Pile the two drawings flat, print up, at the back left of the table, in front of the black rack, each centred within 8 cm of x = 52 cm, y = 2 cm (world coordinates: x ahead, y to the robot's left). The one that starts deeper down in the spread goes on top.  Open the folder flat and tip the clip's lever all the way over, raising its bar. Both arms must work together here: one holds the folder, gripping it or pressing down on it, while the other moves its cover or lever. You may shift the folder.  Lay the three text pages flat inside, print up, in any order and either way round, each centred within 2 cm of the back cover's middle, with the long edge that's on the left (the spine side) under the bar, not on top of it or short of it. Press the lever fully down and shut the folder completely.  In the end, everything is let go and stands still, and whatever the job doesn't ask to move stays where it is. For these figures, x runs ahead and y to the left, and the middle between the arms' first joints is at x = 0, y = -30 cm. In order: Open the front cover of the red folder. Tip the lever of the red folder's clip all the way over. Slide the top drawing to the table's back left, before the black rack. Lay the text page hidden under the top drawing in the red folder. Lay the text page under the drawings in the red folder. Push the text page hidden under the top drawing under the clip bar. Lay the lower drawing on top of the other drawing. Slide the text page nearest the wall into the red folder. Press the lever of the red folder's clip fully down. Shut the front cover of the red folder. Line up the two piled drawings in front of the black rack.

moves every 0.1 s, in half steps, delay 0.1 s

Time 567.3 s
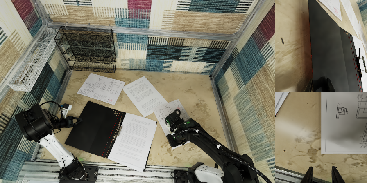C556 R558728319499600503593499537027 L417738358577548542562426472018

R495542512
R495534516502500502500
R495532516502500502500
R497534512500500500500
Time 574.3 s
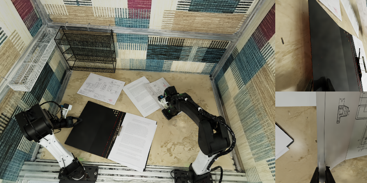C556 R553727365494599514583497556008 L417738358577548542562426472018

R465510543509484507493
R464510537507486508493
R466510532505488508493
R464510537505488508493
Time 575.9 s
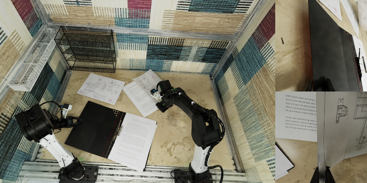C556 R544726376488597522575495566008 L417738358577548542562426472018

R491512509
R492508507
R496502504
R498498502
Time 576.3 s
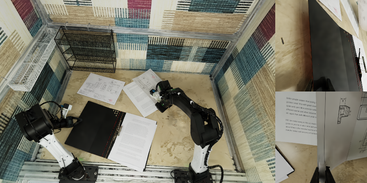C556 R543728377486597521575496567008 L417738358577548542562426472018

hold
hold
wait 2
R486498501504484498493
R470496504510470497493
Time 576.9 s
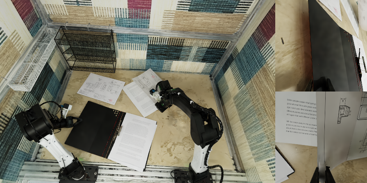C556 R542728377485597522574496567008 L417738358577548542562426472018

R456496505514458497493
R450496507516454499493
R450498507516452499493
R453500509516450499493
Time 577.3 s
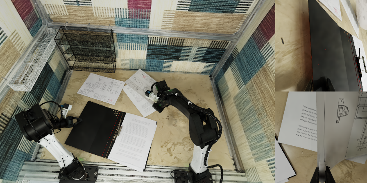C556 R535727378481595525558490581008 L417738358577548542562426472018

R453500509516450499493
R451500511516450499493
R435498513516462501493
R419498516516474503493
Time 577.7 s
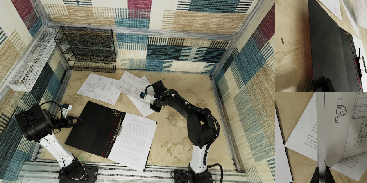C556 R528727380476593527538484591008 L417738358577548542562426472018

R419500514512484505493
R417500518512492505493
R419500522512496505493
R425500523512500505493
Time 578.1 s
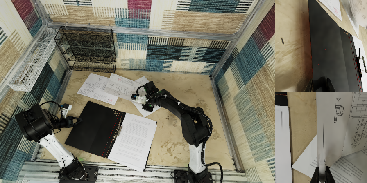C556 R513727381470591529529479594008 L417738358577548542562426472018

R423502523512502505493
R421502524512504505493
R426502525512506505493
R426502525512506505493
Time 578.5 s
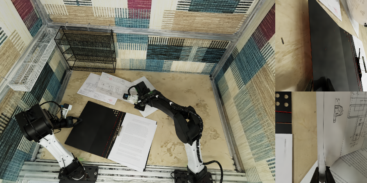C556 R502727383467589533526475593008 L417738358577548542562426472018

R424504527511508507493
R432504527511508507493
R428506527509508507493
R428508527509508507493
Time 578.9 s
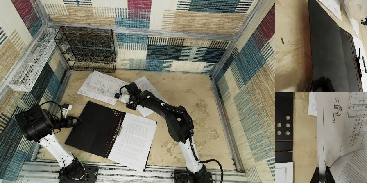C556 R487728386464586537526472592008 L417738358577548542562426472018

R436506527508510505493
R435512523506510506493
R439512522504510506493
R443514522504510506493
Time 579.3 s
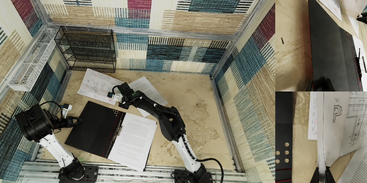C556 R475729390460582541528469591008 L417738358577548542562426472018

R465514514502508502493
R480522507500508500493
R486526507500508498493
R487528509500508500493
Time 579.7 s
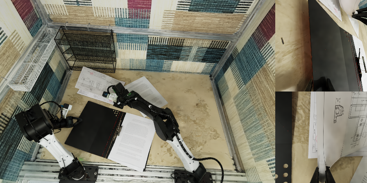C556 R469731392459581542529468590008 L417738358577548542562426472018

R488524507500508500493
R492524505500506498493
R494518506500508500493
R497516508502508500493
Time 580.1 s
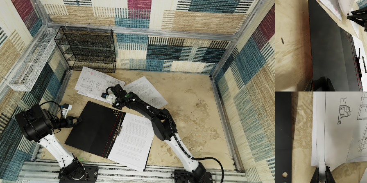C556 R467735392459581542529468590008 L417738358577548542562426472018

R497520508502508500493
R497520510502508500493
R497520510502508502493
R499514510502508502493
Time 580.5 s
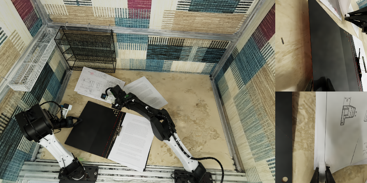C556 R466738391460582541529469591008 L417738358577548542562426472018

R499506510502508502493
R501504510502508502493
R501504510502508502493
R501504510502508502493
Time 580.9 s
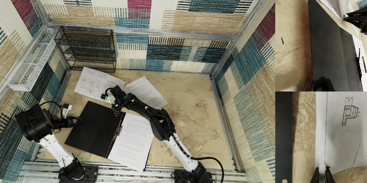C556 R466738391460582541529469591008 L417738358577548542562426472018

R501504510502508502493
R501504510502506502493
R501504508
R500504506
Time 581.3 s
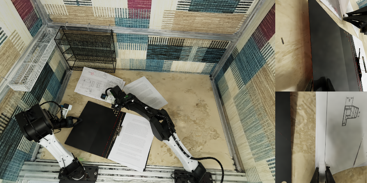C556 R466738392460581542531469590008 L417738358577548542562426472018

R500504504
hold
hold
hold
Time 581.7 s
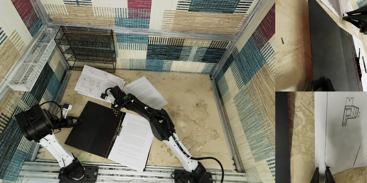C556 R465738392460581543532468589008 L417738358577548542562426472018

hold
hold
hold
hold
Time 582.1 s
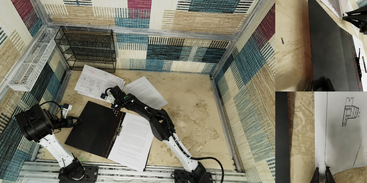C556 R465738392460581543532468589008 L417738358577548542562426472018

hold
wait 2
R502502498500500498517
R502502498500500498517
R502502498500500498513
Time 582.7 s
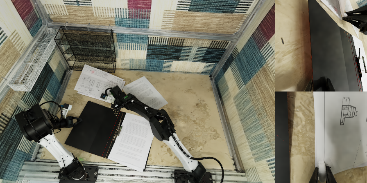C556 R465739392460581543532468589017 L417738358577548542562426472018

R500494500
R500490500
R500490500
R498464502504500504500
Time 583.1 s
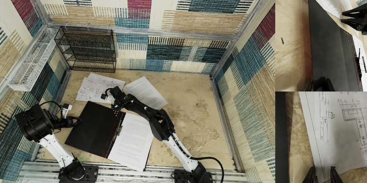C556 R466739392461581543532468589023 L417738358577548542562426472018

R496436504507500508500
R516420497503508508500
R533402490497516508500
R557396478488526505500
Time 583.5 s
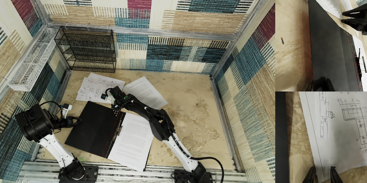C556 R467738391462582542533469589023 L417738358577548542562426472018

R572396475484532505500
R565418481486528505500
R577442479482532501500
R585456476476534500500
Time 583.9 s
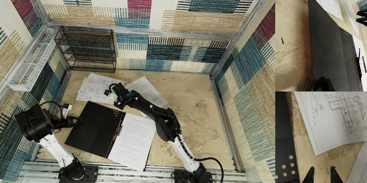C556 R474728389466584542543475587024 L417738358577548542562426472018

R573466477480528497500
R569460481478530500500
R565456483478534500500
R571456483474538498500
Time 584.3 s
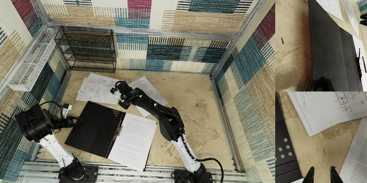C556 R486728386476591535556484581024 L417738358577548542562426472018

R573452487472542500500
R571456489472542500500
R569472485472538498500
R559486478472530496500
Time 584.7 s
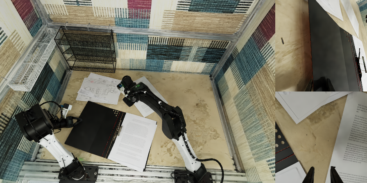C556 R495722387482594530571491570024 L417738358577548542562426472018

R540500475478520496500
R532510476478516496500
R529514478480514497500
R527510482480514497500
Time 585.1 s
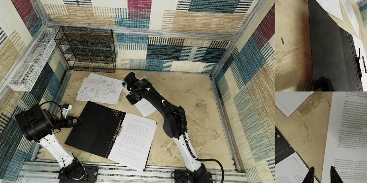C556 R500721386486596524577495564024 L417738358577548542562426472018

R529508486482516497500
R527506488484514499500
R529508484482514497500
R525508484484512497500
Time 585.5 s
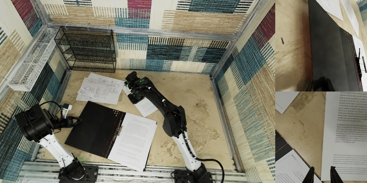C556 R503721386488597520581498559024 L417738358577548542562426472018

R519506487486508499500
R513508485488506499500
R509508485490504499500
R507506487492502501500
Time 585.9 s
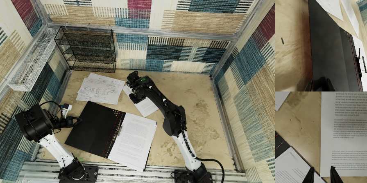C556 R505721385489598518582499557024 L417738358577548542562426472018

R507506487492502501500
R505506490494502500500
R505506492
R506504494
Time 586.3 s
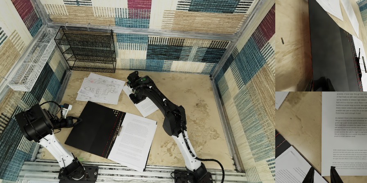C556 R505721385489598516583500556024 L417738358577548542562426472018

R504500496
hold
R500494500
R498490502
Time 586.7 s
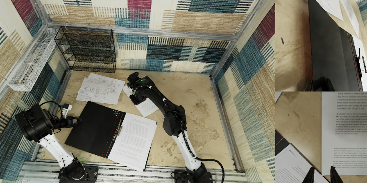C556 R506723383490599514583501556024 L417738358577548542562426472018

R498488504
R498490504
R498490504
R498514504500500498500
R500538502496500496500
R500562502494500494500
R500580502489500493500
R502582500489500493500
R502584500489500491500
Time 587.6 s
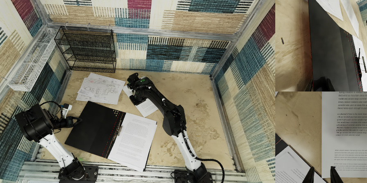C556 R506728384491599512583501556024 L417738358577548542562426472018

R502572500491500493500
R502564502492500495500
R502562502492500495500
R502552500494500494500
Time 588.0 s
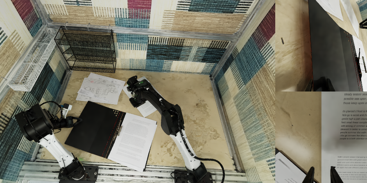C556 R506734384493599509583500556024 L417738358577548542562426472018

R502546500496500496500
R498540500
R500542500
R502542498
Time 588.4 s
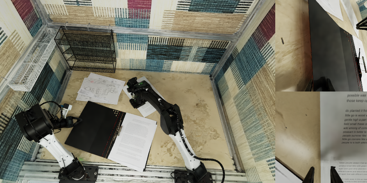C556 R506738384494599508583500555024 L417738358577548542562426472018

R502542498
R502542498
R502534498
R502530498
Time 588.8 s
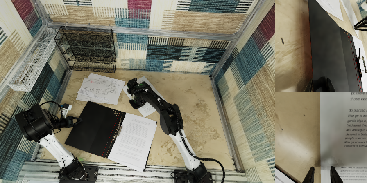C556 R506740384494599508583500555024 L417738358577548542562426472018

R504530496496498496476
R504530494494498496476
R504528494494498496492
R504528494496500496493
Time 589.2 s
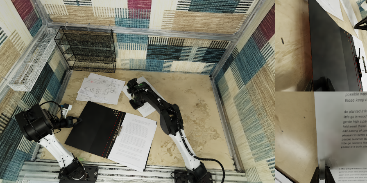C556 R506740384494599509583500555008 L417738358577548542562426472018

R504522494496500496493
R504516494
R504514494
R504514494
R504514496
R502512496
R502512496
R502512498
R502512498
R502512498
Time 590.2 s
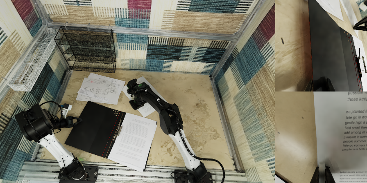C556 R506741384494599508583500555008 L417738358577548542562426472018

R502512498
R502512498
R502512498
R502512498
R502512498
R502512498
R506500500
R510490501
R521488509
R531486514
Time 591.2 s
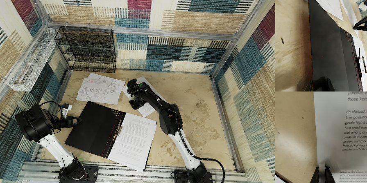C556 R506741384494600508583501556008 L417738358577548542562426472018

R543470519
R554454524
R560432524
R556410522
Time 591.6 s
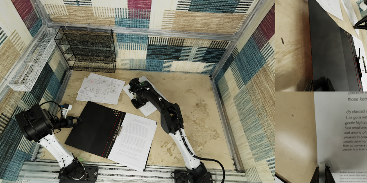C556 R510741386494600505583502555008 L417738358577548542562426472018

R531414514
R510428505506496502493
R504452496504494500493
R502464496
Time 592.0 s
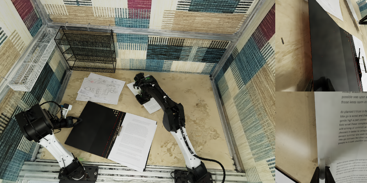C556 R516734389496600504584501554008 L417738358577548542562426472018

R498464500506496502493
R496460504508498503493
R494460506508498503493
R496460506508498503493
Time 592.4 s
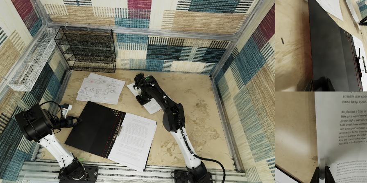C556 R517735388496600503584501555008 L417738358577548542562426472018

R497464508508498503493
R498472504506500504493
R498476502506500504493
R498478502
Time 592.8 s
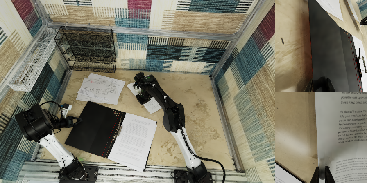C556 R516731388496600505583501555008 L417738358577548542562426472018

R498490502
R496504504
R498514500
R500514500
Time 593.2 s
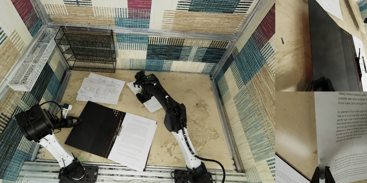C556 R516728389494600507583501555008 L417738358577548542562426472018

R500514498
R500512498
R500510498
R500506500
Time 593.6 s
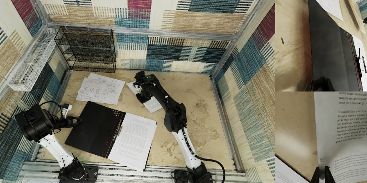C556 R516729389494600507583501555008 L417738358577548542562426472018

R500506500
R500506498
R500506498
R523488482498506498493
R544468467498512498493
R557446452500520500493
